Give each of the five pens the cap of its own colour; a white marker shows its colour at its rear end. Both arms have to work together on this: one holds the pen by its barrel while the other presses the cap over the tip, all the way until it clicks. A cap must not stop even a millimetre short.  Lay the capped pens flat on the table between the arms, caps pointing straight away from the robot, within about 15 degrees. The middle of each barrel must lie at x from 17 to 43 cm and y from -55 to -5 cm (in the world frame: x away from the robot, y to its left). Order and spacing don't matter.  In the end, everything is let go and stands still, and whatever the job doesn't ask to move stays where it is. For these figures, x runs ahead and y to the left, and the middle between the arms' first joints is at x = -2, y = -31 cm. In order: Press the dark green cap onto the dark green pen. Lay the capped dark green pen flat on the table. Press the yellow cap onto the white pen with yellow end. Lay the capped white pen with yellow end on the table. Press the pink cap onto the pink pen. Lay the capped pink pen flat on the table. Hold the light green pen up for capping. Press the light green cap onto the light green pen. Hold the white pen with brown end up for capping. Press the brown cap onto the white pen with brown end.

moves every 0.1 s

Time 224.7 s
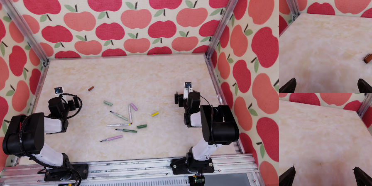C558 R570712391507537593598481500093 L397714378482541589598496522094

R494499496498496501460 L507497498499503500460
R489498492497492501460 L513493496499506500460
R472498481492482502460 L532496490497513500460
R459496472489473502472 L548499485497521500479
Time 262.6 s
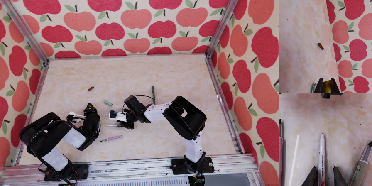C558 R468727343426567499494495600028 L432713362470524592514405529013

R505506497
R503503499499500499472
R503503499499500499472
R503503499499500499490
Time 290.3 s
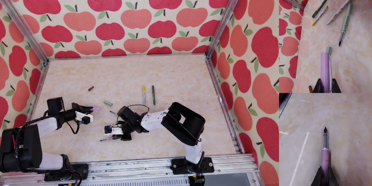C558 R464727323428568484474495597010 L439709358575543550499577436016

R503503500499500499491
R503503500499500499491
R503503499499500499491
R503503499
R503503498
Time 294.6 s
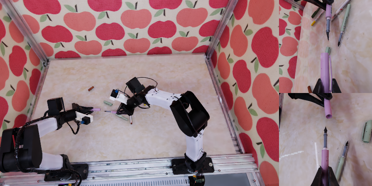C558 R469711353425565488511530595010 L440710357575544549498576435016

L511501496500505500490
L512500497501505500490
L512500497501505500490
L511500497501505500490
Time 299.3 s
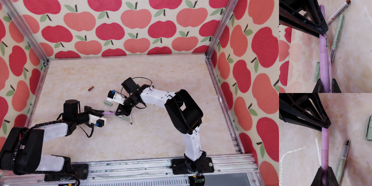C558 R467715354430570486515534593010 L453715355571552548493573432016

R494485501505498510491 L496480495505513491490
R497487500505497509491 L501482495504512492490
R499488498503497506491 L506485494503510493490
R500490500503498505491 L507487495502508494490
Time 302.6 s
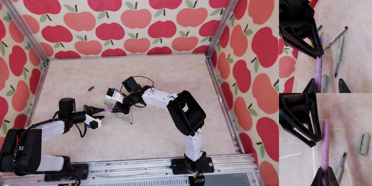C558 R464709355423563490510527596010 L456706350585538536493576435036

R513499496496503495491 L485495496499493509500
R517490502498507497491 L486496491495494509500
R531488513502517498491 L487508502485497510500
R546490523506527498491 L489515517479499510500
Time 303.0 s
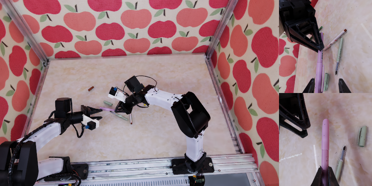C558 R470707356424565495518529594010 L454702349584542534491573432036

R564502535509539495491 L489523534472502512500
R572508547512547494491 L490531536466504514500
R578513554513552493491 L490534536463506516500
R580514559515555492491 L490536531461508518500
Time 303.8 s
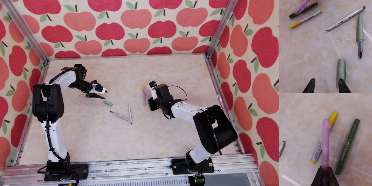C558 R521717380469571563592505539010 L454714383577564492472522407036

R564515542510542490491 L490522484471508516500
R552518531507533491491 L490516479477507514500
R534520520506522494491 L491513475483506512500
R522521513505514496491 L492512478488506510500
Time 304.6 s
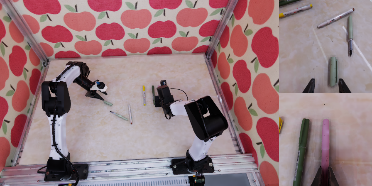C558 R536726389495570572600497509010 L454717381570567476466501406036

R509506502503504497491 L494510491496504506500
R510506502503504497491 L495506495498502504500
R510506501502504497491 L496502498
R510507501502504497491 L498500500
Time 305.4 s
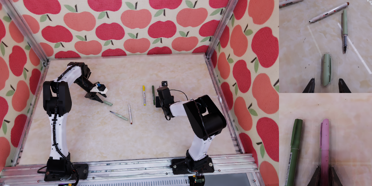C558 R538727390500568574600495505027 L452720379566570472464496407036

R501500499500500500523
R499500499
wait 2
R499491500
R499482500
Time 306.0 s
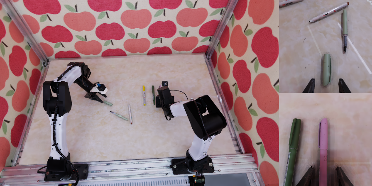C558 R539727389500568573600495505038 L452720379566570472464496407036

R494471497500497500500
R489460496500495500500
R474456489501487501500
R459460479500479500500
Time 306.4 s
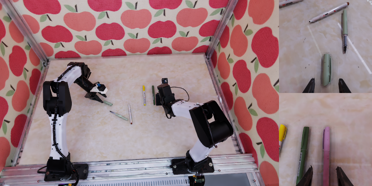C558 R536717388497567575599495509038 L452720379566570472464496407036

R440474463498467499500
R428483455497460499500
R421496449497455499490
R419506446498453500490
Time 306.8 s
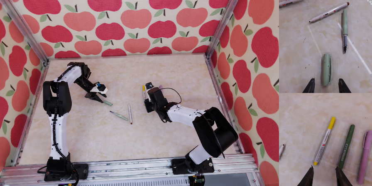C558 R512714375470568567589494545033 L452720379566570472464496407036

R419509446498452500492
R420512447499453500500
R430512454499458501500
R436503464501463503500
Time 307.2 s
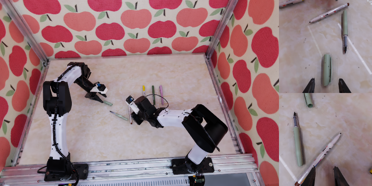C558 R490722359448572545561495579030 L452719379566569472464496407036

R451493478502474505500
R464490486502481505500
R477489492502488505500
R484490496501492504500
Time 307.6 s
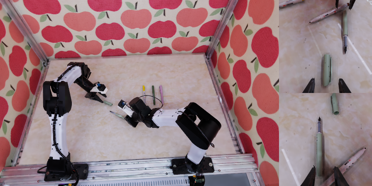C558 R481722355440571538549494587030 L452719379566569472464496407036

R487491497501494504500
R488491497500495503500
R488491497500495503500
R488492497500495503500
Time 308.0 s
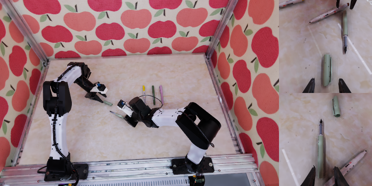C558 R480721355439570537547494588030 L452719379566569472464496407036

R491494497500496503500
R495498497499497501500
R498499498
hold
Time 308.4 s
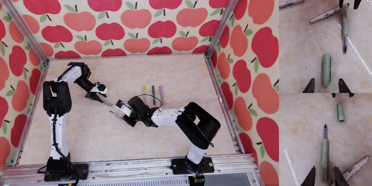C558 R478720354436569535544496590030 L452719379566569472464496407036

hold
R502501499
R502502499
R502502500
R502501500
hold
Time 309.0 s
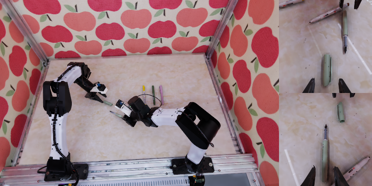C558 R478720354436569534544496590030 L452719379566569472464496407036

hold
hold
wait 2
R498499502 L501495499
R496499502 L502490499502499500500
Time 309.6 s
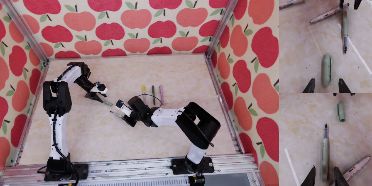C558 R478720354436569534544496590030 L452719379566569472464497407036

R491500505501501501500 L505491498504497499500
R488502506500502500500 L508493497505495498500
R487507506 L509505498505494498500
R487509506500503500500 L510516501506494498500
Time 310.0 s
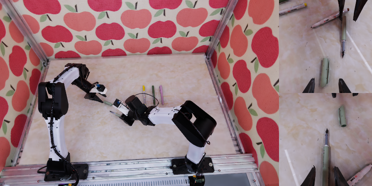C558 R474721355436569533543496590030 L453716377568570478468501405036

R492515505500503500500 L509526504505496498500
R495518505501503501500 L507530507504498499500
R497516505502503502500 L505526509504499499500
R497514504502503502500 L504525506
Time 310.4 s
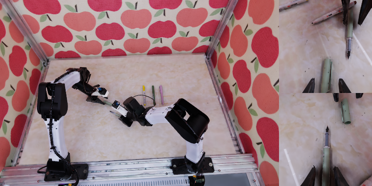C558 R473726356437570533544496590030 L454721378569570483471506405036

R499510502502503502500 L504523502
R501510501501503501500 L504520500
R502508500 L503518499
R503506500 L503517498497500500500
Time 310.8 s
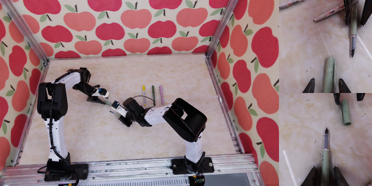C558 R472727357437569535544496590030 L454722379570570485471509405036

R503506499 L503517497496500500500
R503506499 L503517496496500500500
R503505499 L503515496496500500500
R502504499 L502512497497500500500
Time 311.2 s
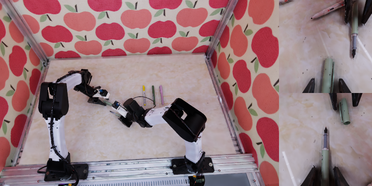C558 R472728357436568536545495589030 L455726378570570483471506405036

R502504499500501500471 L501505499499500500464
R502504499499500499471 L500501501500500500464
R503504499499500499489 L500500501500500500484
R503504499499500498491 L500500500500500500485
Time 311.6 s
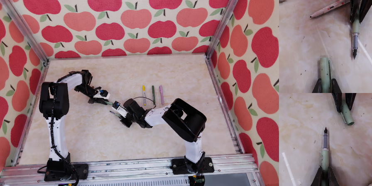C558 R472727357436568537546495589010 L455727378570570483471506404016

R503504499499500498491 L500499500500500500485
R503504499499500499491
R503503499
R503503499
R502493499 L500488500
R502483499 L500477500
R501472498497497500491 L498463498502499499490
R500461498496495501491 L496450498505498498490
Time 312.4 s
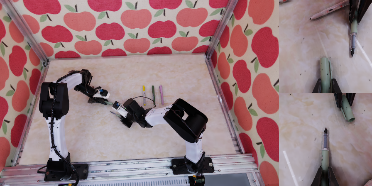C558 R473727356438571534546497589010 L455725377570570482471504404016

R495452499490486506491 L488447493513495497490
R488444500486479511491 L481448488520491495490
R484451497481472514491 L470457482530486494490
R483462489478468514491 L463463486539483494490
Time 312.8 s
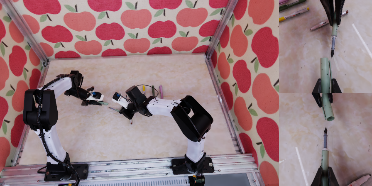C558 R472716360430570516533512593010 L449713368574567498481519404016

R487477481480470511491 L460468490547482495490
R491485478483475508491 L460468496552482497490
R495485479489483506491 L467474501549485499490
R495481485494489506491 L473478504546488501490
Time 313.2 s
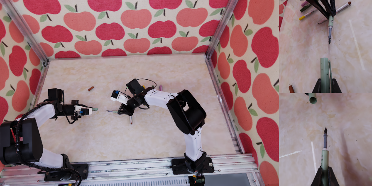C558 R470717356427568491516529595010 L438709357573557537501554416016

R494480491498492507491 L492484508537497501490
R494481495499494506491 L507490508530503502490
R493481497500495506491 L515493510522507502490
R492481498500496506491 L519497509517508502490
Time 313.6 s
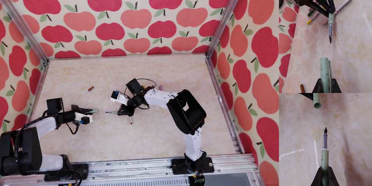C558 R470715354426566487512531594010 L440710355575548546500570428016

R493484499501497506491 L512495510513505501490
R496489499501498504491 L505494509510502501490
R498492499 L499491509508500501490
R499493501 L498491509507499501490
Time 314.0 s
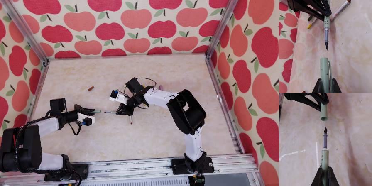C558 R468713354425564485509532594010 L442711355576546546497573432016

R499494502 L498492507506499501490
R499494502 L498492507506499501490
R499494501 L499493506505499501490
R499495501 L499495504504500501490
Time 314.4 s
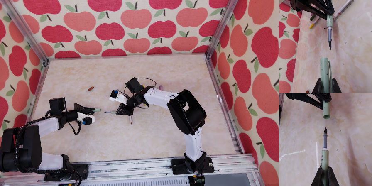C558 R468713354424564485508531595010 L442710356576544548497575434016

R500496502 L499496502
R500498502 L499498501
hold
hold
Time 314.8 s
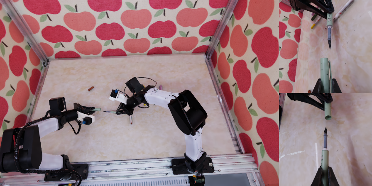C558 R468712354424563486508531595010 L442709357576543548497576435016

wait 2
R500501501502498500491 L501503497499500500490
R500501501504496501491 L503506493498501500490
R500501500504497501491 L504506493
R501503499502498500491 L505504495
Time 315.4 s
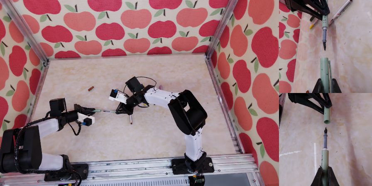C558 R468711354423563486506528596010 L442710355576544547497576435016

R501503499 L504502498
R501503499 L502501499
R501503499
R501503499
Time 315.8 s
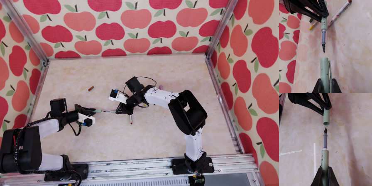C558 R468711354423563486505527596010 L443710355577544547496576435016

R501503499
R501503499
R501503499
R501503499
R501503499
R502503500
R501503499
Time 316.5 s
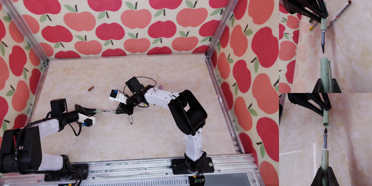C558 R468711354423563486505527596010 L443710355577544547497575434016

R501503499
R501503499
R501502500501499500491 L502500500500501500490
R501502500502498500491 L504499500
L507499499500503500490
L508499499500503500490
L509499498500504500490
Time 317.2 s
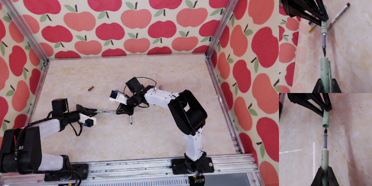C558 R468712354424563486503526597010 L445710354578544545495576435016

L510499497500504500490
L507500498500503500490
L505499498
R498499501 L504499498
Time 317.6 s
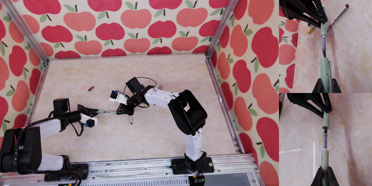C558 R469712354424564485503526597010 L447710354578545544493576435016

R498499501 L504499498
R498498501 L504499498
R498499501 L504499498
R498499501 L503499498
R498498501 L503499498
R498498502 L503499498
R498498502 L503499498
R498498502 L502499498
R498499502 L502499498
R499499502 L502499498
R498499502 L502499498
R498498501 L502499498
R498499501 L502499498
R499499502 L502499498
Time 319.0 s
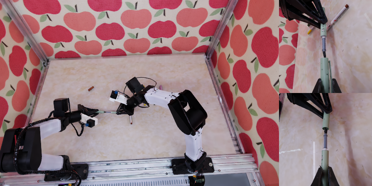C558 R469712354424564485503526597010 L447710354578545544493576435016

R499499502 L502499498
R496498501 L505499498
R494498500500502500491 L509499497
R492498500 L512500497
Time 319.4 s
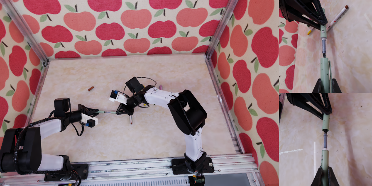C558 R468712354424564485504528596010 L448710354578545543492576435016

R491498502502503499491 L513500497
R489498502503502500491 L513499497
R490500504503501500491 L509501498
R490500504503500501491 L510501498
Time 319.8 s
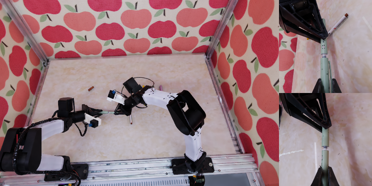C558 R466711353425564486506529596010 L453710353580544540492575435016

R491501505504500500491 L508502500
R491500505504500500491 L510501500
R487499506503501501491 L514499501
R483497506504501501491 L517498501503499501490
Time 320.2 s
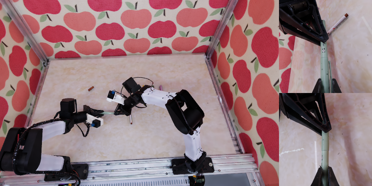C558 R466713353426566485506529595010 L454712353578547542493573432016

R480496506504501502491 L519496500504501500490
R476493506505501503491 L523493500505502499490
R473491505506501505491 L527490498507504498490
R471490504506500506491 L528488497508506497490
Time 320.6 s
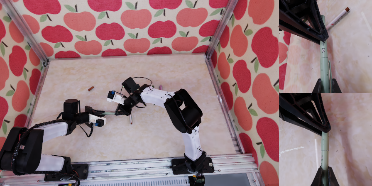C558 R467715354429569484509531595010 L455715354573552545495570429016

R469487504506500508491 L528485496509508495490
R468485505507500509491 L527482496509510494490
R469484504507499509491 L527481496510512494490
R469483504508499510491 L527480495510513493490
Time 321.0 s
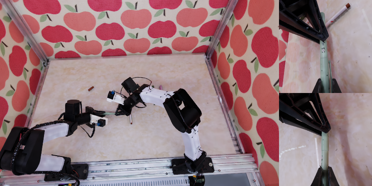C558 R467716354430570484510532594010 L455716354570553547496569428016

R469483504508499510491 L527480495510513493490
R469483503508499510491 L527480495510513493490
R469483503508499510491 L527479495510513493490
R469483503508499510491 L527479495510513493490
R469483503508499510491 L527479495510513493490
R475483503508499510491 L517479495510513493490
R482483503508499510491 L508479496510513493490
R486483502508499510491 L501479496510513493490
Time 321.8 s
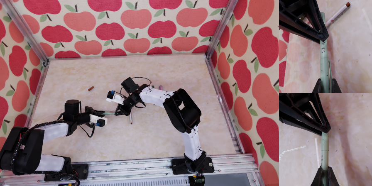C558 R466716354430569485511532594010 L454715354571553547495570429016

R493484501508498510491 L496480496509513493490
R496485501508498509491 L500482496507511493490
R499486501506498507491 L504484496506509494490
R500488500505498505491 L506487497505507495490
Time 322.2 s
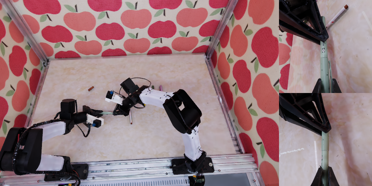C558 R464715354427567486509530595010 L452713354575549545493573432016

R500489500505498505491 L506488497504506495490
R500489500505498504491 L506488497504506495490
R500489501505498504491 L506488498504506495490
R500490501505498504491 L506489498504505496490
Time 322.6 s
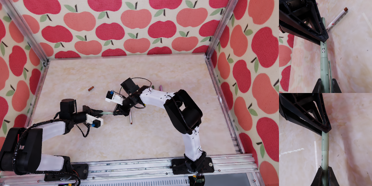C558 R464714353426566486508529595010 L453712354576548544492574433016

R499492501505499504491 L505491499503504497490
R498494501504499503491 L504493499502503497490
R496496502503499502491 L502496499
R496498503 L501497500
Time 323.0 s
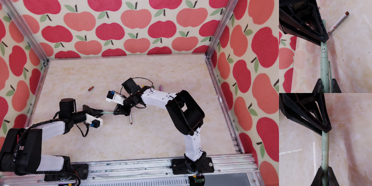C558 R465712353425565487507526596010 L453711353578545543492575435016

R497498503 L502498500
R497498503 L502499500
R497498502 L502499500
R498498502 L502499499
R498499503 L502499499
R498499503 L502499499
